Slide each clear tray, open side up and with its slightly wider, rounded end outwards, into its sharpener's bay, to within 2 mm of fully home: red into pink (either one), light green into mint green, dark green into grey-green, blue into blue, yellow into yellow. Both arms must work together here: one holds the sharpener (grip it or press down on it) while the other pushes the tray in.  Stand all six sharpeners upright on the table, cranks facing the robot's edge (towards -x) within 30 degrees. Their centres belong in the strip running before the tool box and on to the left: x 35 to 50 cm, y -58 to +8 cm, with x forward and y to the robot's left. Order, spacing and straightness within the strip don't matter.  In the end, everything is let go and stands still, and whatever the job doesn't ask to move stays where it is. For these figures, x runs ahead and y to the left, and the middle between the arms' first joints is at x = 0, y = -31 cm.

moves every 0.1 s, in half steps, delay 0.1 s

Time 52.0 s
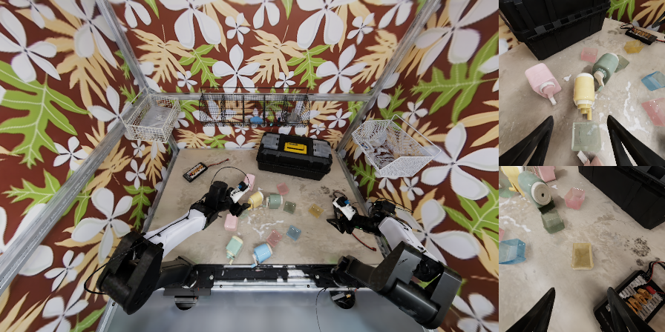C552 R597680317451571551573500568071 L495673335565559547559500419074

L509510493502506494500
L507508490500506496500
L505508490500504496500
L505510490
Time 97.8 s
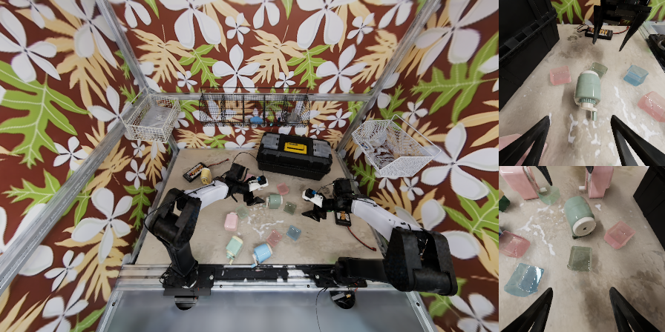C552 R566680327435571526537500593077 L517675343581558507508501400085

L504496478496514496500
L503494482496510496500
L505494486496508496500
L505494486496508496500
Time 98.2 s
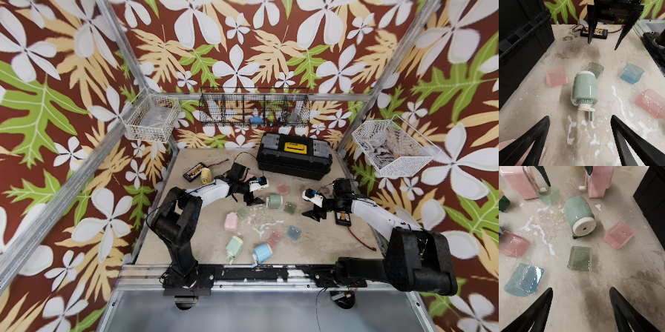C552 R566680327435571526537500593077 L517675342581558504504501400085

L505494488496506496500
L505496492498506498500
L502498496
hold
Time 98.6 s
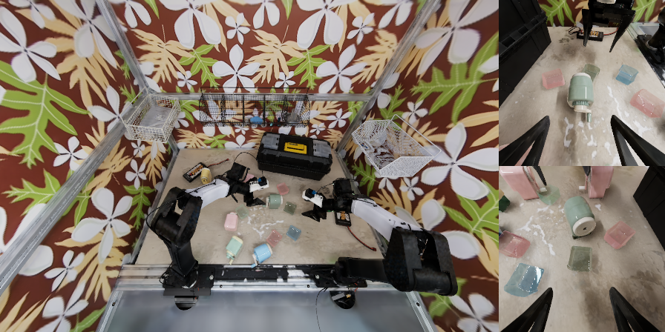C552 R566680327435571526537500593077 L518674340582557501501500400085

hold
hold
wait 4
R496506500500504500500 L506506502
R492514499500508500500 L514514503
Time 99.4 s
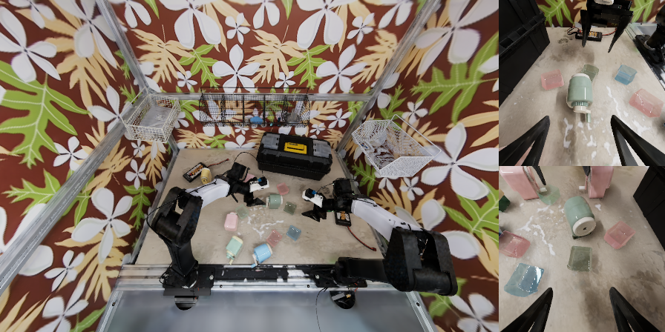C552 R566680327435571526537500593077 L518674340582557500500499400085

R482534499500514500500 L532532504
R476548500500520500500 L544542507502500498500
R480536505504518498500 L537532511
R482528521508516499500 L533528514
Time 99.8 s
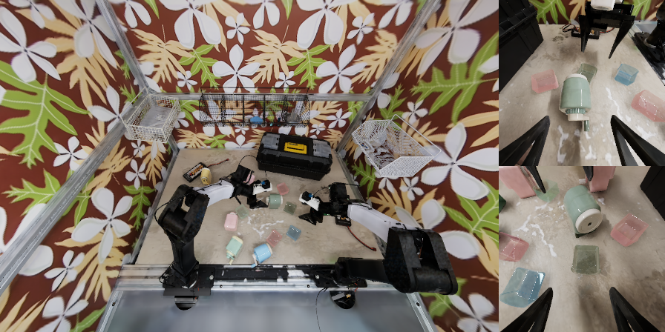C552 R563686325435572526541505591077 L523680338582557496497497400085

R484522531510514499500 L529520520506494498500
R482528529508510499500 L529522518504494500500
R486528521504510498500 L523520518504494500500
R491526517504508498500 L519516515504492500500
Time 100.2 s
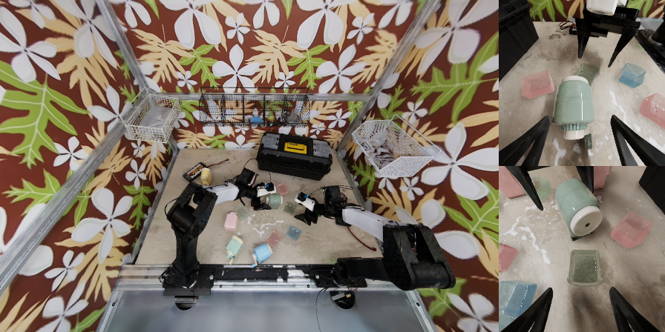C552 R560691328437572530546503589077 L528685338582557495496497400085

R491520515506506498500 L515512517504492500500
R491520513506504498500 L515510515504492500500
R491520509 L513512515504492500500
R493518510 L511510515504494500500
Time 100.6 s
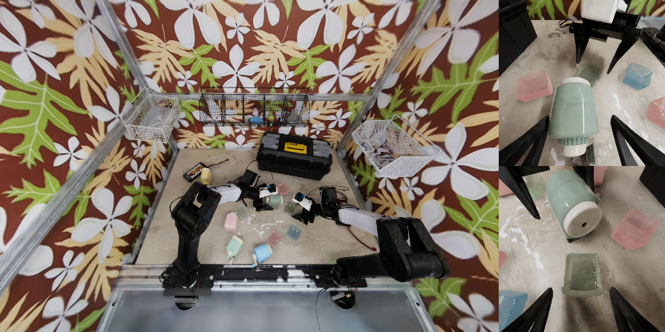C552 R558693329437571531547502588077 L530687338582557495496498400085

R493518508 L511510515504494500500
R493518508 L511510513504494500500
R496514504 L507506513504494500500
R498510502 L505502512504494500500
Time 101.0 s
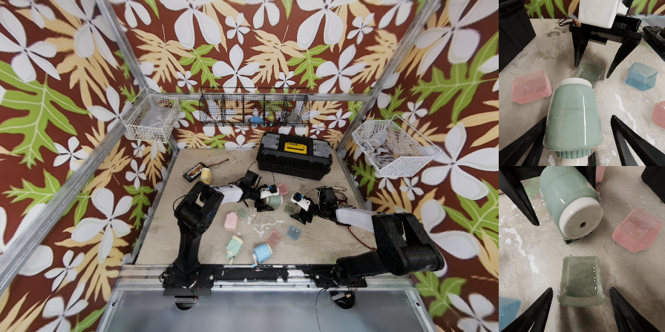C552 R557695330438571532547502588077 L531689338582557496496498400085

R500506502 L501500514502492500500
R500506500 L501502514502492502500
R500508498 L501502514502494502500
R500508498 L499502510
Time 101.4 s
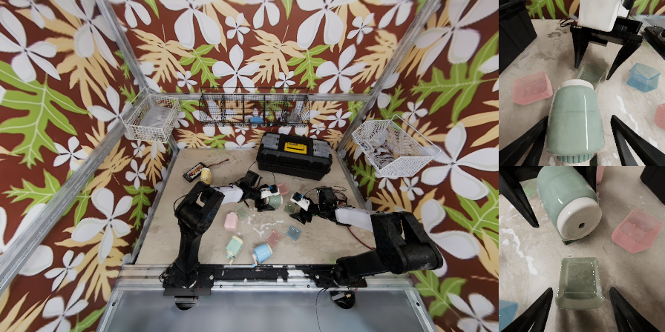C552 R557695331438571533547501588077 L532689339582556497497499400085

R500506498 L500500506
hold
hold
hold
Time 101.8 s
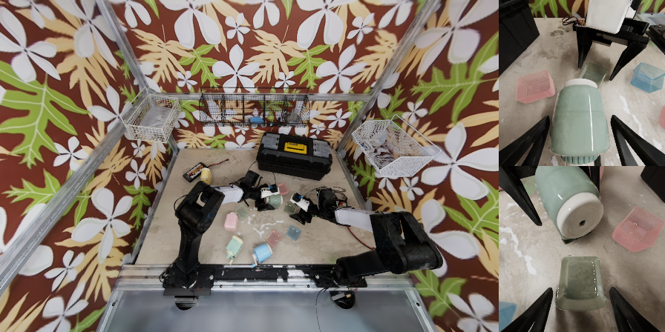C552 R557696331438571534548500588077 L532689340582557498499499400085

hold
hold
R500502498498500500460 L500498500500500500460
R500500498498500500460 L500498500500500500460
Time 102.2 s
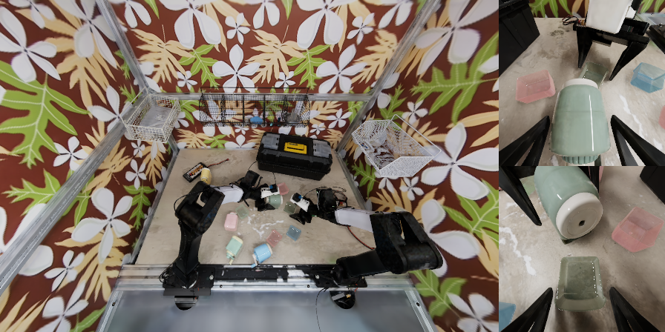C552 R557696331439571534548500588068 L532689340582557499499499400076

R500500498500500500460 L500498500500500500460
R500500498500500500460 L500498500500500498460
R500500498500500500460 L500498500500500498460
R500500498500500500460 L500498500500500500460
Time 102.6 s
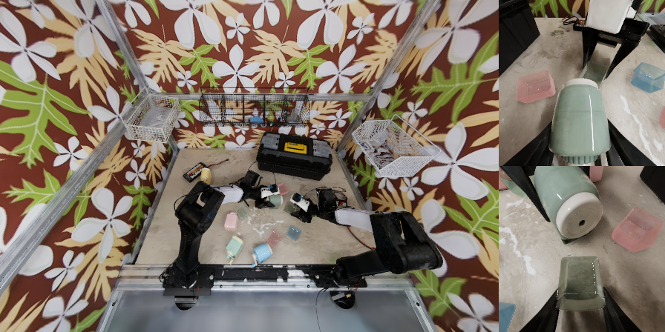C552 R557696331439571534548500588053 L532689340582557499499499400057

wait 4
R500490498 L500486500
R500478498 L500474500
R498446496 L497440492
R498416500 L493406485
R487390483502494502490 L479382456
